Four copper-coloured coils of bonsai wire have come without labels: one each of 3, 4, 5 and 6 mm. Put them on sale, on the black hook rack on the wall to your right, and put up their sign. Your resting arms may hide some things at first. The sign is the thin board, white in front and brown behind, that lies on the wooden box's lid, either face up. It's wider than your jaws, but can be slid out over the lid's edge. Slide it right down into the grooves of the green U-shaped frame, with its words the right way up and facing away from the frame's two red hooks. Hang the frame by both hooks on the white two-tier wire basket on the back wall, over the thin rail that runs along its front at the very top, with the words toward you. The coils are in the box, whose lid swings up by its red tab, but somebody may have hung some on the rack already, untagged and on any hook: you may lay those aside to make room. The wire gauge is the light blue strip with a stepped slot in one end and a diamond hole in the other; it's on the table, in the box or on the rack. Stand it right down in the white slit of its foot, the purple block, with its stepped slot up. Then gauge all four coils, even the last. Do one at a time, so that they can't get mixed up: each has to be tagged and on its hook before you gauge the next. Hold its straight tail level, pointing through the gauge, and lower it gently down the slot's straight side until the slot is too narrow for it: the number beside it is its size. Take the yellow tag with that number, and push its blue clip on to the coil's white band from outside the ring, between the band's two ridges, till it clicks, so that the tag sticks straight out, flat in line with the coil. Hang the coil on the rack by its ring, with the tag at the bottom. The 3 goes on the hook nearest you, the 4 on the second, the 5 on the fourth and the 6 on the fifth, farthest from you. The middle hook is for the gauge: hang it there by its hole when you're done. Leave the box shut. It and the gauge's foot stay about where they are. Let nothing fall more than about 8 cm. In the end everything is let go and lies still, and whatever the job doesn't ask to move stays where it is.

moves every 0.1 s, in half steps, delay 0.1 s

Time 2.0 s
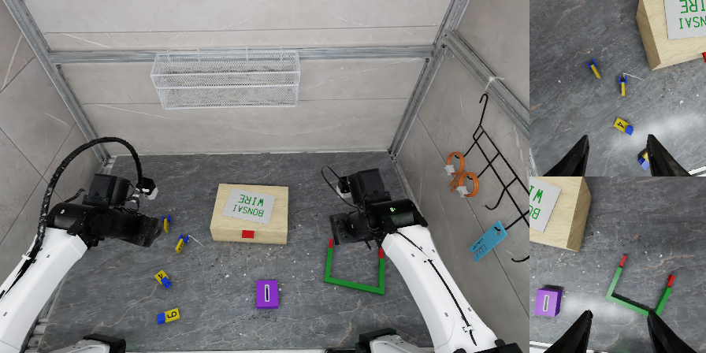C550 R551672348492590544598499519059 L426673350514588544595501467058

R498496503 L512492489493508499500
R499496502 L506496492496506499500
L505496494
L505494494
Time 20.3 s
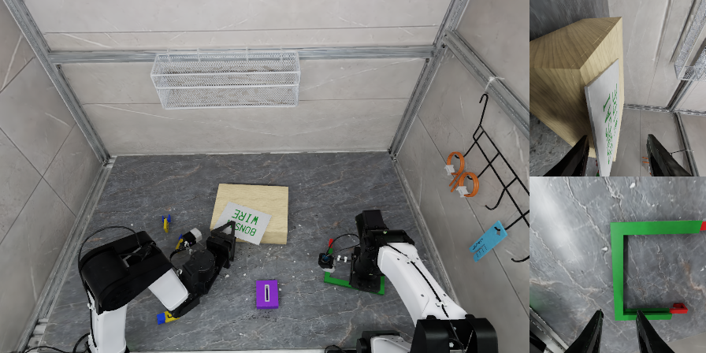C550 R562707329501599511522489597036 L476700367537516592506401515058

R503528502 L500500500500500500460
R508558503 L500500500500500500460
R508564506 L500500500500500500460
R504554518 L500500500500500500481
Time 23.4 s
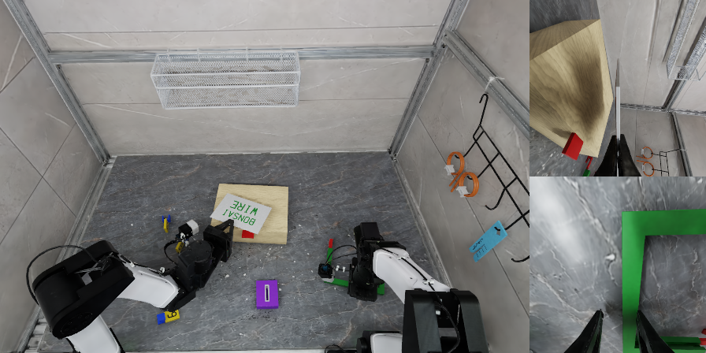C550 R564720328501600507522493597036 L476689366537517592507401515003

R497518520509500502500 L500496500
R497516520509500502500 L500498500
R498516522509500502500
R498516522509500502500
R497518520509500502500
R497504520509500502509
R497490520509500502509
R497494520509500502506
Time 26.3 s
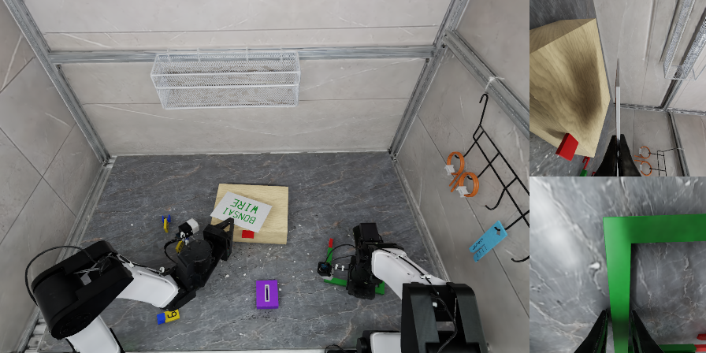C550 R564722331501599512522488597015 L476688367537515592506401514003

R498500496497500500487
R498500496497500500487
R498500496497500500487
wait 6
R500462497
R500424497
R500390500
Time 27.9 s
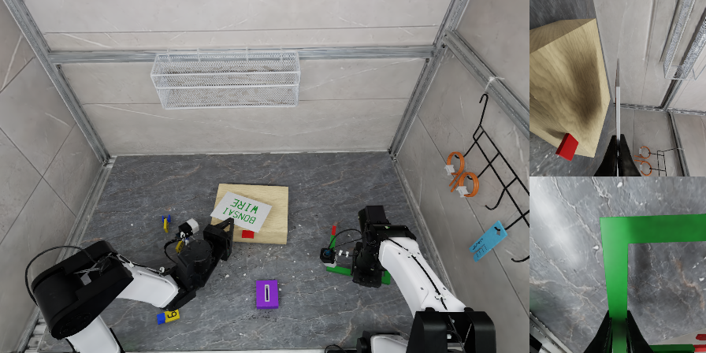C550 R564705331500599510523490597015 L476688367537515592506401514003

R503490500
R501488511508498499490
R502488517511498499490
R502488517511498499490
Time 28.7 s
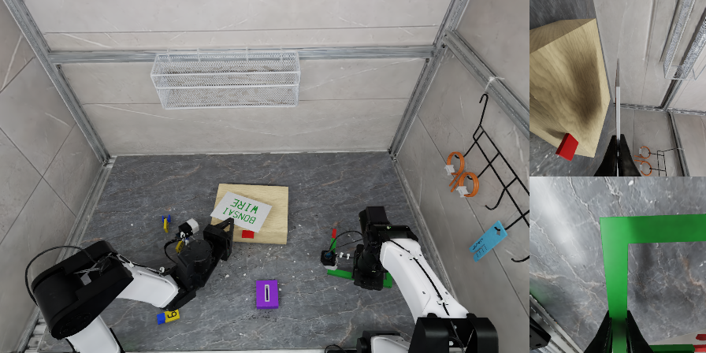C550 R563704330500600510523490597015 L476688367537515592506401514003

R502496507
R502498504
hold
hold
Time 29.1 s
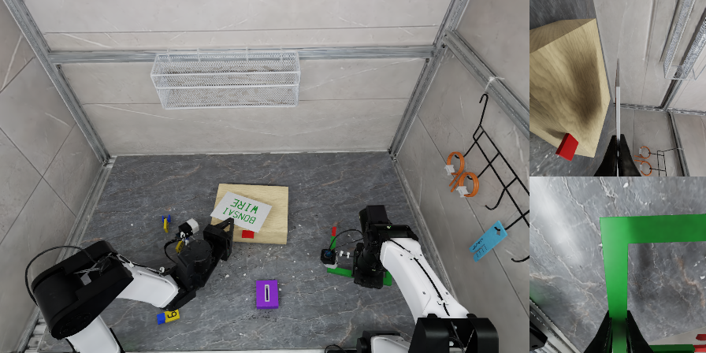C550 R564703331500599511522489597015 L476688367537516592506401514003

hold
hold
hold
hold
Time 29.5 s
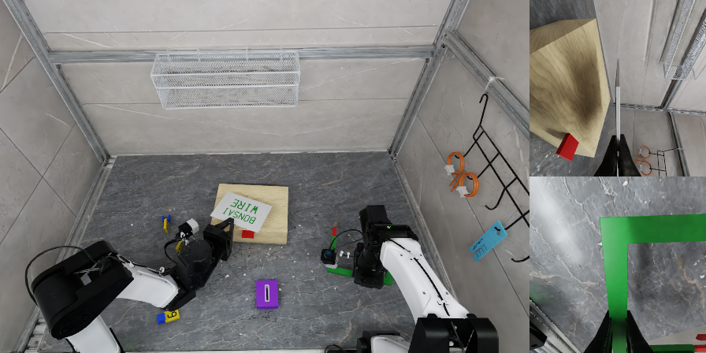C550 R564703331501599511522489597015 L476688366537516592506401514003

R510496513509494492490 L501490493505514507498
R522490527516488482490 L500478487510526513498
R514488531523478477490 L501464480515538520498
R502488527523470475490 L506446479521546519498
R489492520521464476490 L514448473521552522498
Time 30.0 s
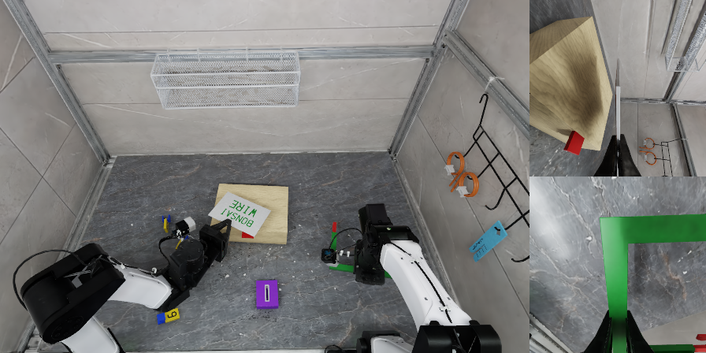C550 R565700335508597522511477597015 L474685365546514588513401509003

R484500510519462476490 L518460468519554525498
R482504506519464476490 L519470464518556529498
R479504507519464476490 L517472462518556529498
R477502510521464476490 L517472462518556529498
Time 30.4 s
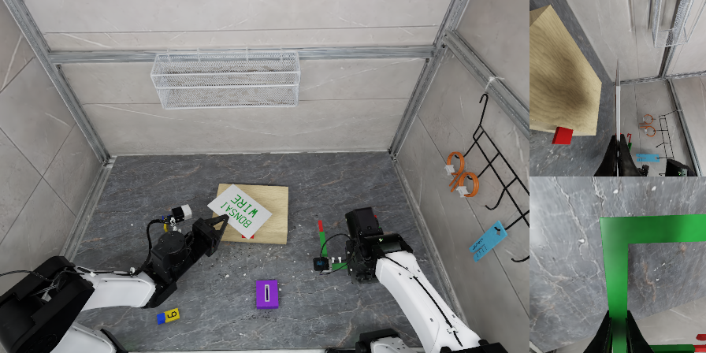C550 R560698336511593535488467593015 L474678363563512577524403495003

R477500513523464477490 L518472461518556529498
R474500513523464477490 L520466462518558529498
R473498514525466479490 L520458462520558526498
R469496514527466478490 L517454462521558525498
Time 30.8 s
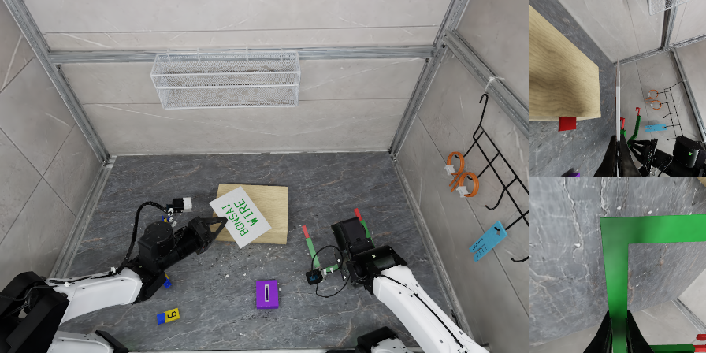C550 R554697337511587547465459584015 L474674359577516562534408482003

R466496514529466480490 L515458458519558525498
R465494515531466481490 L514460457519558525498
R462492519532468482490 L512458456519558525498
R458490518534468483490 L510460455519558525498
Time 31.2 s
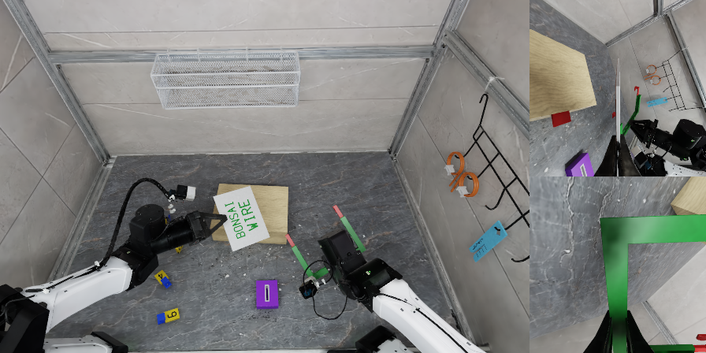C550 R547696337506580560444453568015 L475668356587521544538414466003

R454488517535468485490 L506462454519558525498
R448484517537468489490 L503464451517558524498
R444482517539470490490 L503468448514558524498
R435480515539470493490 L501476447511558524498
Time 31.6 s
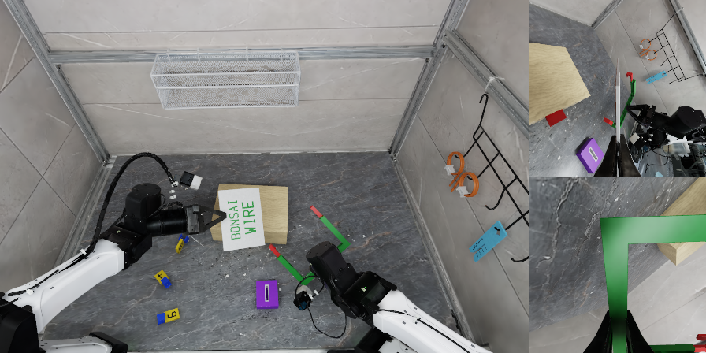C550 R538695337497570571428449547015 L476660353593528526538424447003

R426480513541470494490 L498484448509556525498
R421480509537472499490 L495488448506554525498
R417480505533474500490 L493488444505552522498
R429480505529480502490 L494490447502544517498
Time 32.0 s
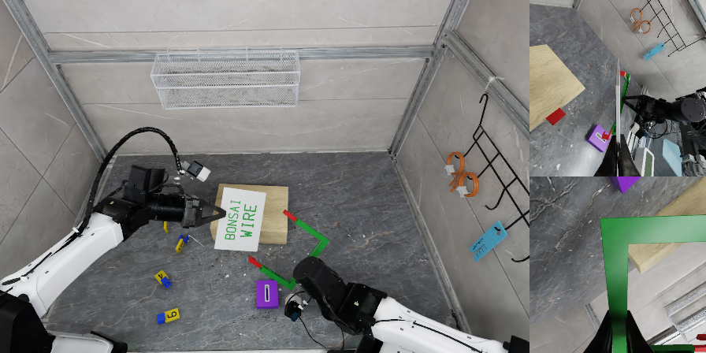C550 R524692335482560578419446523015 L476656350592539508534435432003

R458486508520492503490 L492488443500544516498
R487490513515502504490 L490482441499546517498
R500490516511506506490 L492472443501552518498
R503494512509506505490 L490470439502554520498
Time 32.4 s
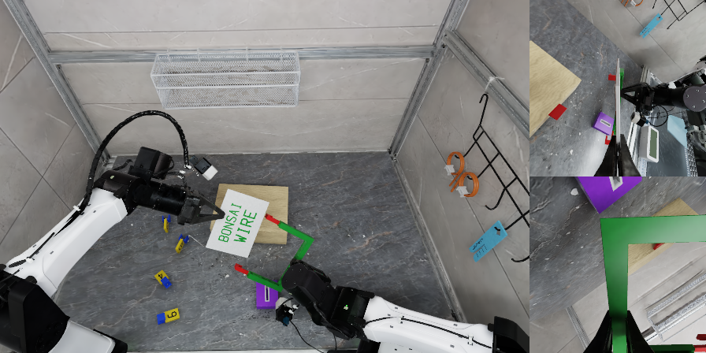C550 R519692335478556580417446515015 L476652348587549495526444421003

R501496511509506505490 L499496446496540515498
R503498510506506505490 L507522452490526510498
R503498510506504505490 L515534461485516506498
R502500507 L516534477485508503498
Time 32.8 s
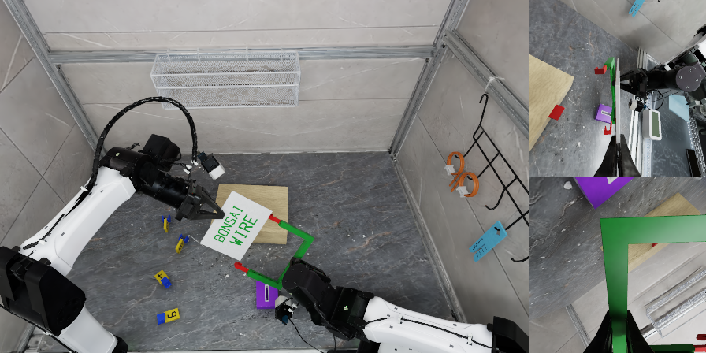C550 R519691336478554582418444514015 L477652344582554484517449416003

L516530487486506502498
L515524491487504500498
L515520491487502500498
L515518491486502499498
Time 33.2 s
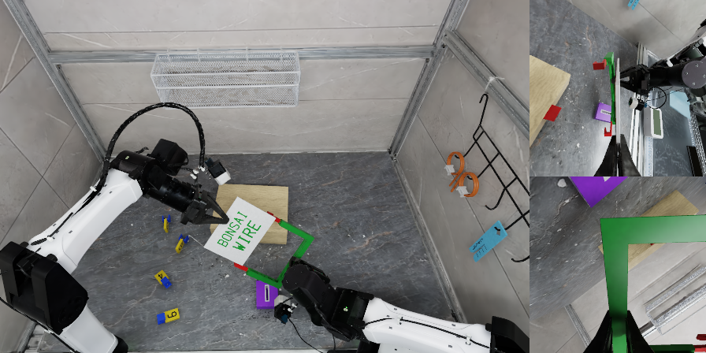C550 R519691336478552582419443514015 L479656345582555483516450415003

L516518490484502500498
L515518491484502500498
L510514487484502500498
L506512487484500500498
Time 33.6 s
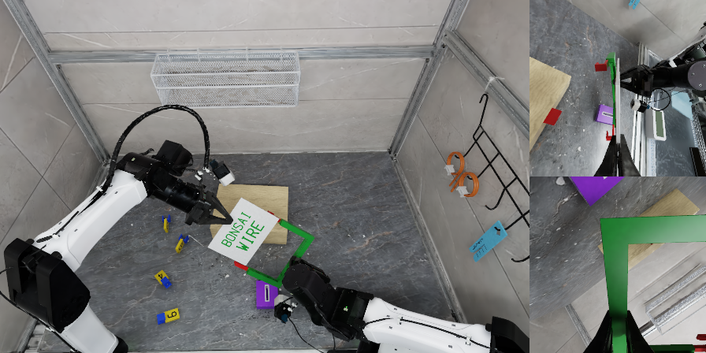C550 R519691336478552582419443514015 L481658345582555483516450415003

L502508484484500500498
L502506484484500500498
L502504481486502499498
L502502481486502499498
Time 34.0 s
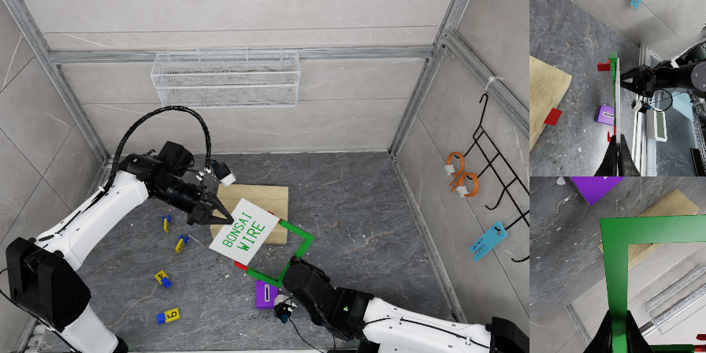C550 R519691336478552582419443514015 L481658346582555483517449416003

L502502481486502499498
L502500484488502498498
L502500488491502498498
L502498491492502497498
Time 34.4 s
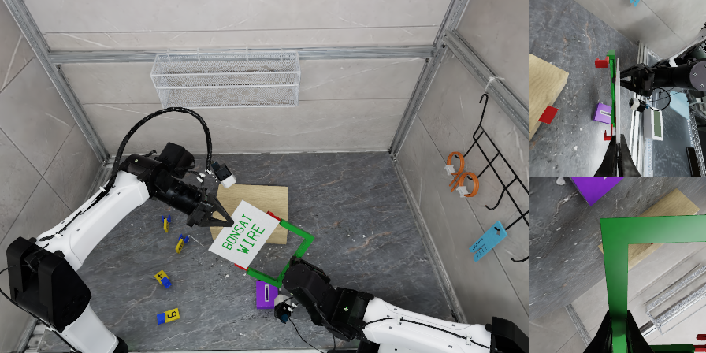C550 R519691336478552582419443514015 L481659344581555481517446417003

L501498496
hold
hold
hold
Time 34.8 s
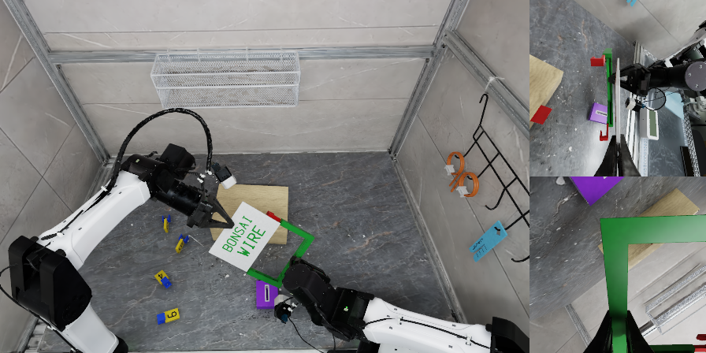C550 R519691336478552582419443514015 L481659343582553478516443419003

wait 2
L496504505
L497508508
L495512509
L494516511502500497498
L492516514
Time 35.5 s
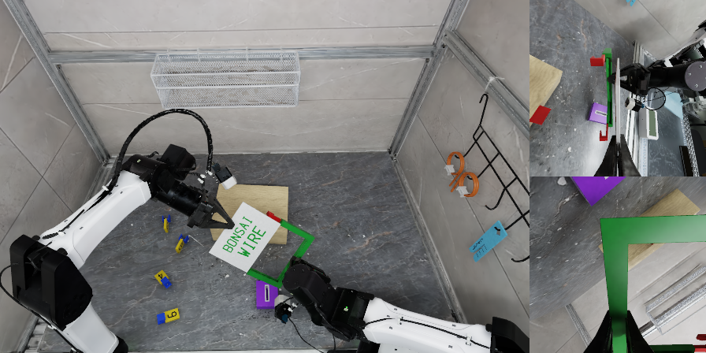C550 R519691336478552582419443514015 L481660343582553477515442420003

L490514515504500495498
L495510516507500495498
L497510513507500495498
L501508511507500495498
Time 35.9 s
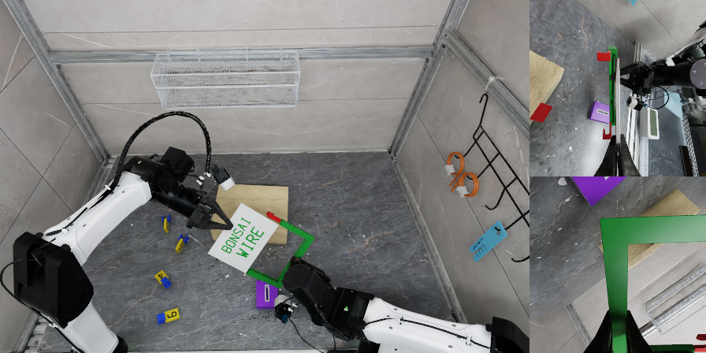C550 R519691336478552582419443514015 L480662344582552477515442420003

L501504511507500495498
L504502511507500498498
L505502509507500498498
L505504509
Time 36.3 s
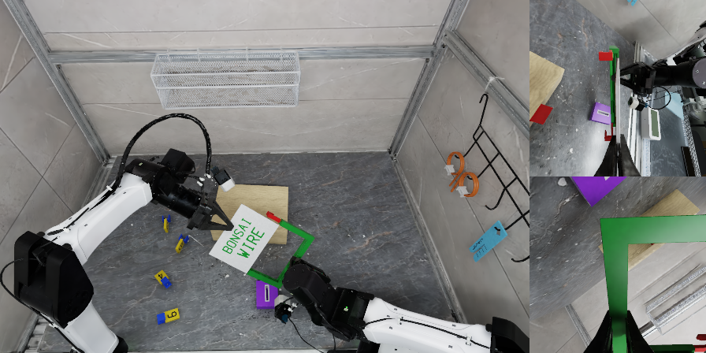C550 R519691336478552582419443514015 L481663345583552478514442420003

L507504508
L507504508
L508506506
L509508505
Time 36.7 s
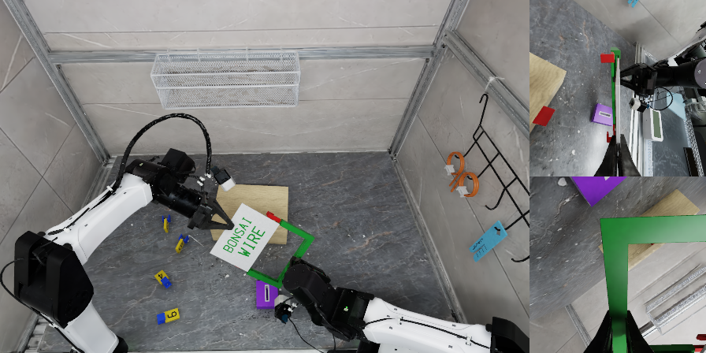C550 R519691336478552582419443514015 L481663345583551479514443419003

L510508503
L513506503
L513506503
R497496500 L512504502
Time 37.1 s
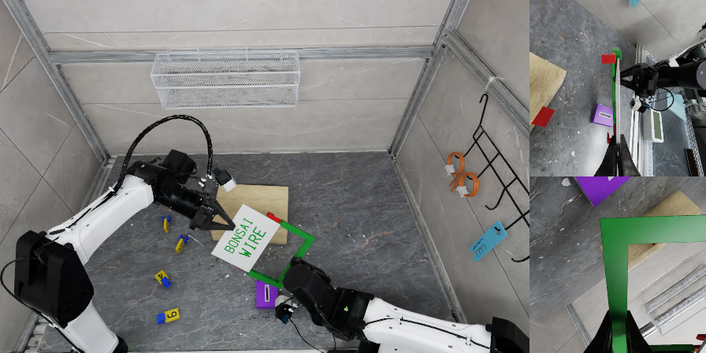C550 R520692336478553582418445514015 L482664345583551479515442420003

R494496501 L509502502
R494494501 L509502502
R494494501 L509500502
R496494502 L509500502
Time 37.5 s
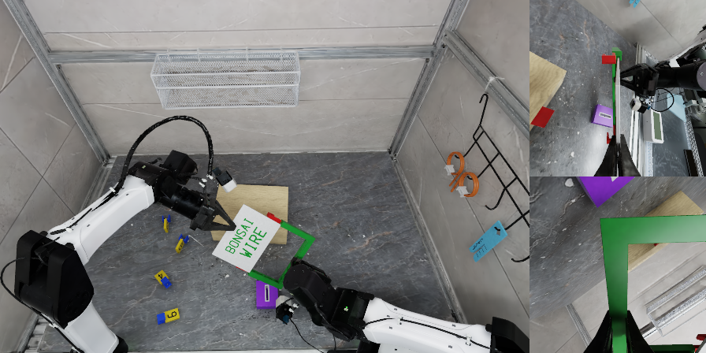C550 R520692336479553582418445515015 L482665345583551479515442420003

R496494502 L507500501
R495494503 L506500502
R493492502 L504498501
R493492502
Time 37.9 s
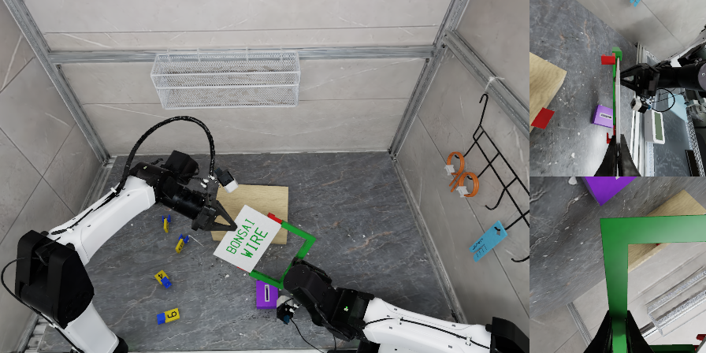C550 R520692336480553582417446515014 L483665346583552479515443419003

R493492502
R492492501
R492492501
R492492501
R492492501 L496496502
R492492501 L492492504
R492492501 L489490504
R492494501 L485488506
R493492502 L487488507
R494494501 L488490508
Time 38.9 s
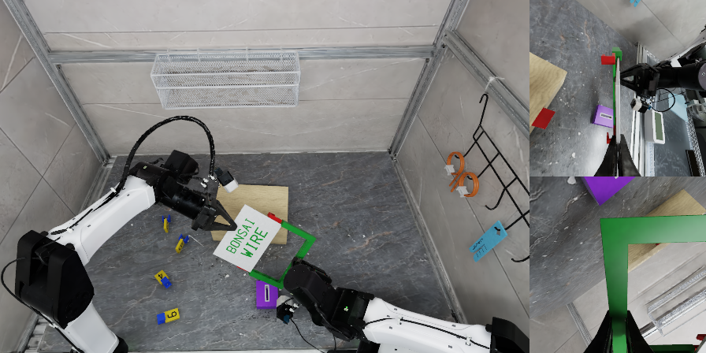C550 R519692336478553582419444514015 L482664346583552479514444418002

L492496507
R506504499499502494490 L495502506
R507504501498502493490 L498506506
R508504499498502493490 L499508507
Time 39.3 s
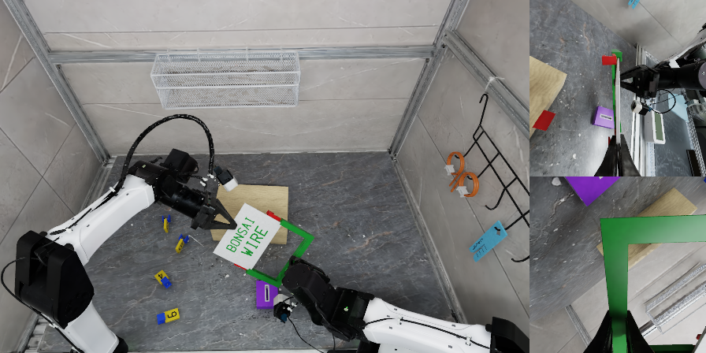C550 R518691337477551583420442514015 L483664346583551479514444418002

R508504499498502493490 L501510506
R507506498498502493490 L502512504
R507508498498500493490 L500512503
R505508497498500493490 L498512503
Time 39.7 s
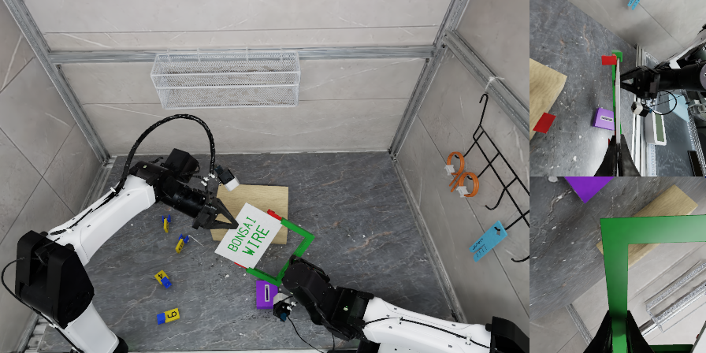C550 R519690337478551583420442515015 L484664346584551480513445418002

R505508497498498493490 L495510503
R505508497498498493490 L495510503
R505508497 L495510503
R504508498 L495510503
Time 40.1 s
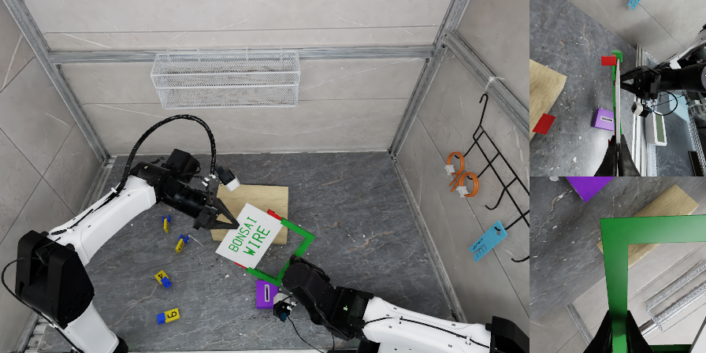C550 R519690337478552583420442515015 L484664346584551479513445418002

R504508498 L495510503
R503506500 L493506502
R503504500 L493506502
R503504500 L493504502
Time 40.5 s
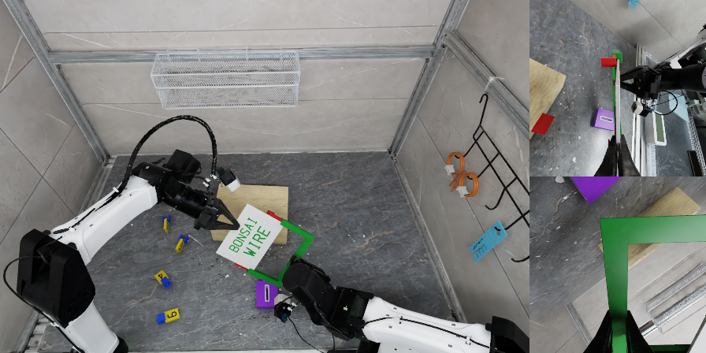C550 R519691337479552582419444515015 L484665346583551479513444418002

R503504500 L494504501
R503504500 L497502500
L496502502
hold
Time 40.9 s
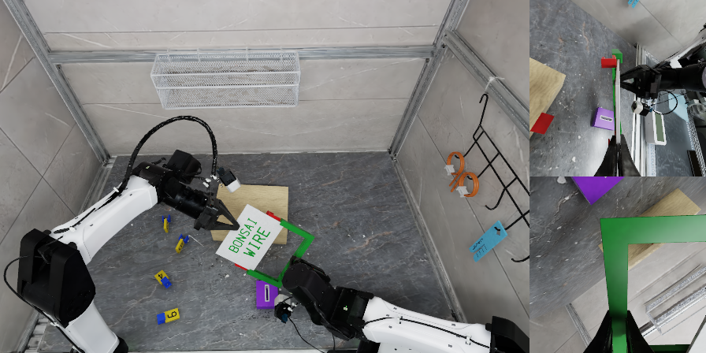C550 R519691336478553582418444514015 L484665346583551479513444418002

hold
hold
hold
hold
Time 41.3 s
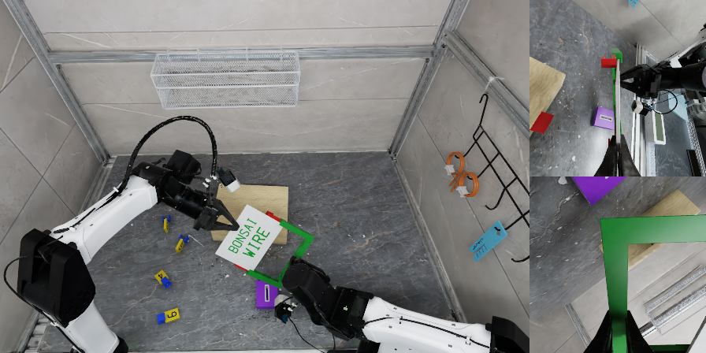C550 R519691336478553582418444514015 L484665346583551478513444419002

L506504499
L510508497502496501498
L517512495503494502498
L522512495505494504498
R498494503 L525506494508492506498
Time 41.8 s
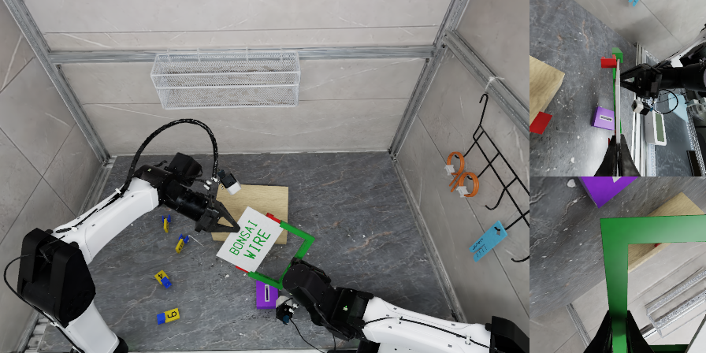C550 R520693336479555581417447515015 L485668345583551478514443419002

R493490505503502505490 L525502494508492506498
R493488505504502508490 L527506495508490506498
R495488506504502508490 L529508495508492503498
R496488505504504508490 L535510495508492503498
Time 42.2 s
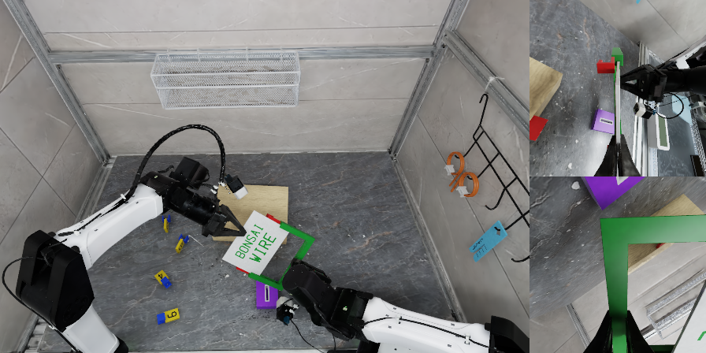C550 R520693336479555581417447515015 L489670344583553480516444419003

R495488503503502505490 L537512496508492503498
R495490503503502505490 L537514496506492505498
R496490505503502505490 L532514495506492505498
R498492503 L524510496505492504498
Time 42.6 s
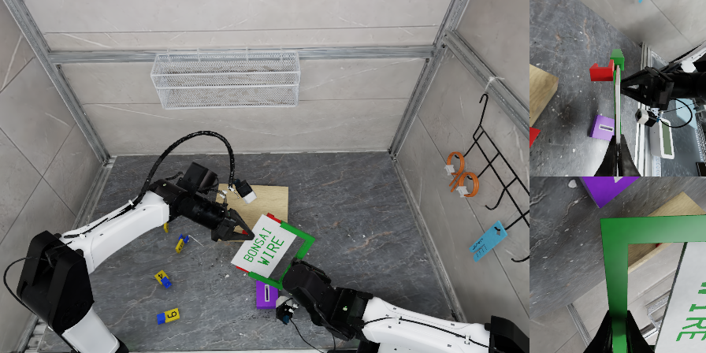C550 R520692336479554582418445515015 L494672343583554482517446418002

R498494503 L520510498505494504498
R499494502 L517508498505494504498
R499496502 L514508498503494505498
L515512497502494504498
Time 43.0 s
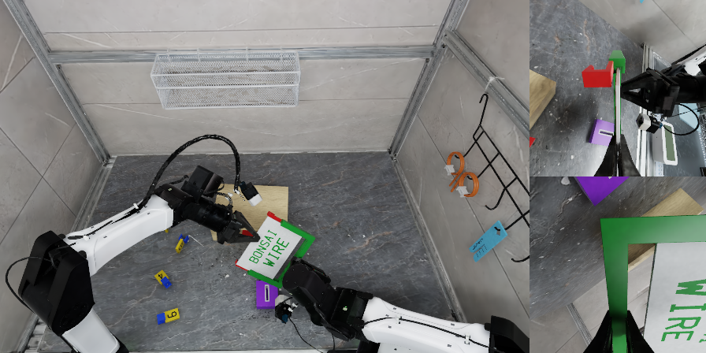C550 R519692336479553582418444515015 L497673342583554483518447417003

L515512497502494504498
L515514497502494504498
L511512499
L508510499
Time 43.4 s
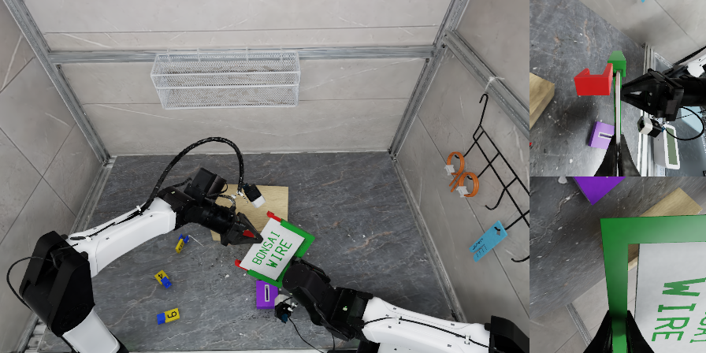C550 R519691337479552583418444515015 L499674342582554484519447417003

L506508499
L504506501
L504506501
L503506500
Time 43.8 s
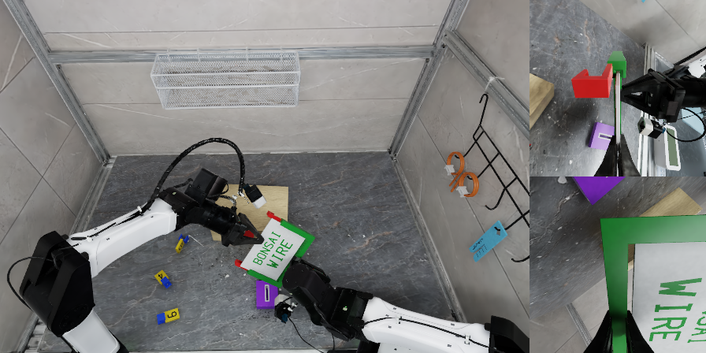C550 R519691337479552583419444515015 L499675342582555484519448417003

L503506500
L502504501
hold
hold
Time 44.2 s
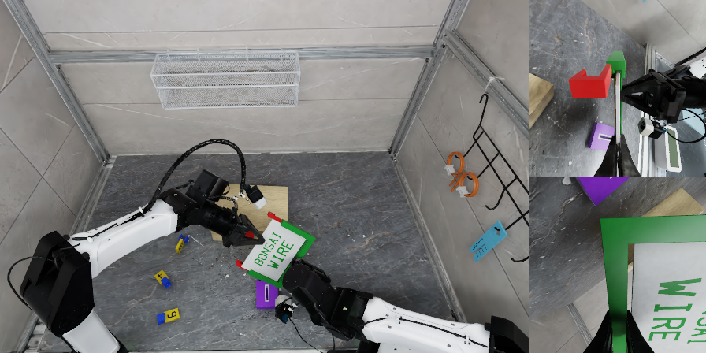C550 R520692336480553582418445516015 L499675342582555485520448417002

R497496500
R497496500
R497496500
R497496500 L499500502500500500540
R497496500 L499500502500500500540
L500496497498502499540
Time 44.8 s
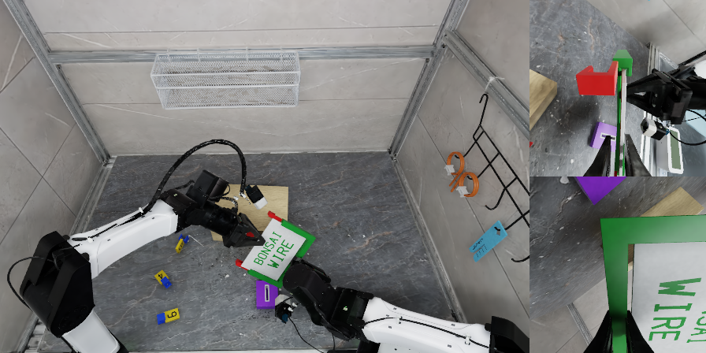C550 R519690337478551583420442515015 L499677343581558488524449418040

R502510497497498495490 L502490494499504494515
R504514495495498491490 L503488492498506493509
R504514495495498491490 L502490494498506493500
R505514497496498492490 L503490492499506494500
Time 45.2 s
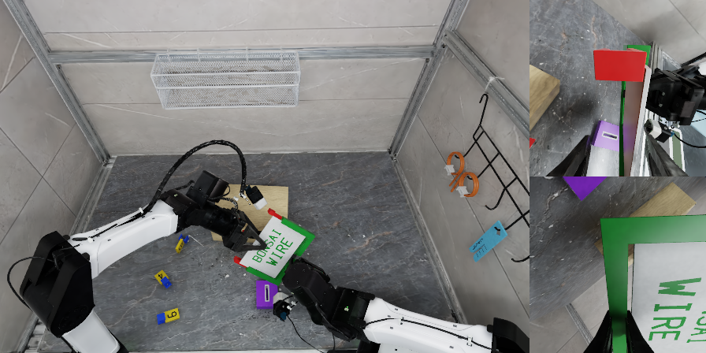C550 R519690337478551583420441514015 L499677343581557487524448418055

R504512495496498492490 L505490494499504494500
R502508497 L504492495
R502506497 L501494498
L502496501
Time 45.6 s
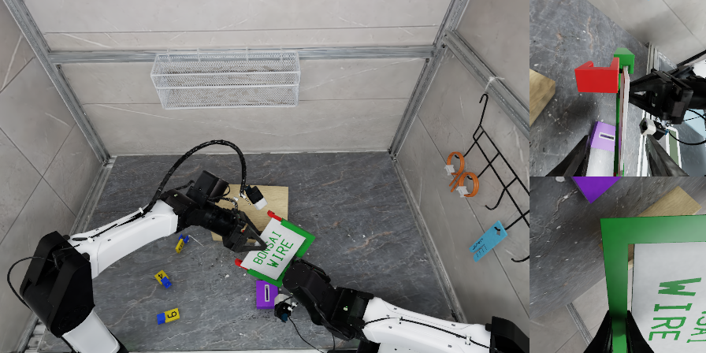C550 R519691337479553582418444515015 L499676342582556485521447418055

L482484504
L461472507
L440456511
R497496500 L425438514
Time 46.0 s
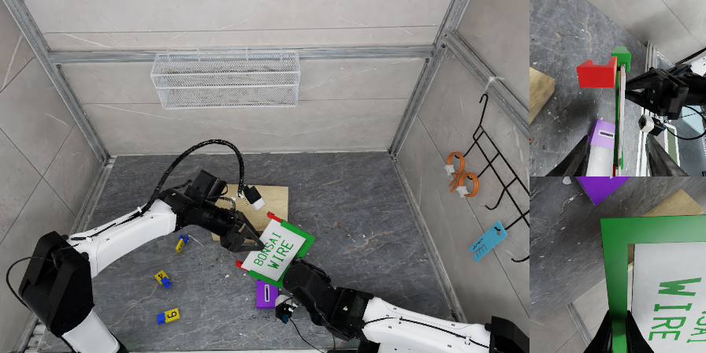C550 R520692336479553582418445515015 L495675343582556485522446419055

L423428510
R492484527503506510490 L433456488506496502500
R486472553505510517490 L445488469505488507500
R477460574509512525490 L452512457504482511500
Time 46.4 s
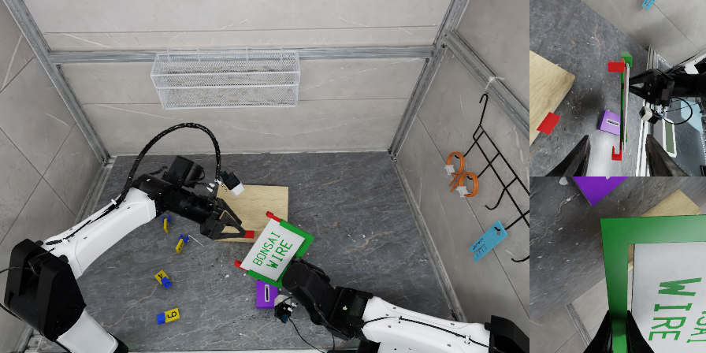C550 R519691338480554582419444516015 L485667344583555490523449417055

R478458564511510524490 L466518473504480511500
R469450565514508527490 L477522497508474512500
R467446571515508530490 L487526510510470513500
R469442585515512532490 L487532510509466515500
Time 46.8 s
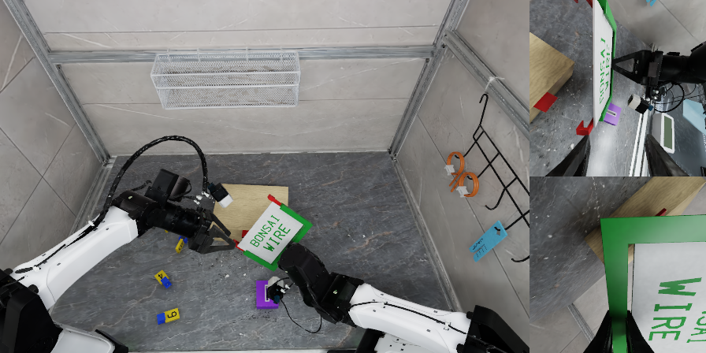C550 R516687348481550585425437520015 L480670338581558497532451419055

R475448567515510530490 L492520514510470510500
R473446566516508531490 L491518521511468512500
R473444570515510532490 L493518525514466511500
R471440584515514535490 L493524522513462513500
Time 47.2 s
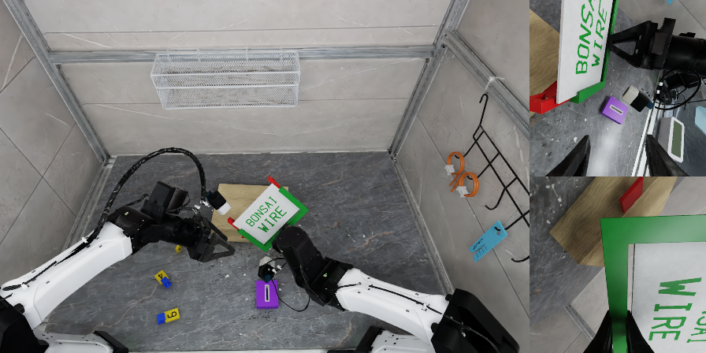C550 R513682359481544588432430521015 L479673337578562507543456421055

R477446568515512532490 L493518522513466510500
R478444567517510534490 L493514528513464510500
R478444569515512535490 L494516533515462510500
R476438585516514538490 L494520531515460510500
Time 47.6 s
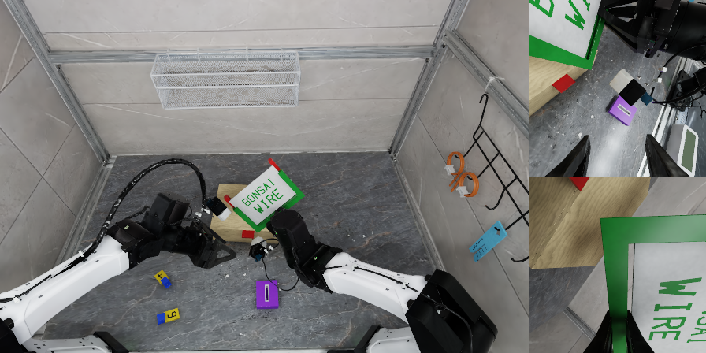C550 R509677369482539590440423521015 L478677337573566518554461425055

R479444568515512532490 L492514529514464508500
R481442566517512534490 L494510533515462507500
R481444569515512535490 L494508536517460508500
R480440583517514536490 L494514533517458508500
